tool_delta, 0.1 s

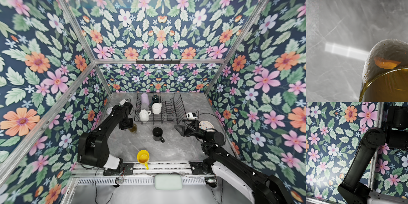R 158 504 243, -91 -29 31, -27 96 12, 94. L -202 700 303, -4 100 -4, 96 5 26, 39. Camera 801, 0 77 63, 100 0 0

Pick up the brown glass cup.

R500500500500500500501 L509505527498502499501
